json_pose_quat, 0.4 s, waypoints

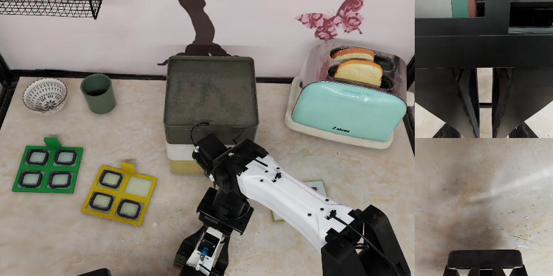R 272 -32 75, -20 18 -96, -44 -89 -8, 13. L 263 -27 70, 89 -41 -21, -44 -89 -9, 49. Camera 5 0 867, 54 -1 -84, 1 -100 2
{"right": {"position": [0.272, -0.032, 0.075], "rotation": [0.067, -0.966, 0.219, 0.120], "gripper": 0.013}, "left": {"position": [0.263, -0.027, 0.070], "rotation": [0.109, 0.752, -0.202, 0.618], "gripper": 0.049}}

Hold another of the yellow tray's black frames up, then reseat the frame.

{"right": {"position": [0.276, -0.031, 0.064], "rotation": [0.064, -0.967, 0.216, 0.119], "gripper": 0.000}, "left": {"gripper": 0.034}}
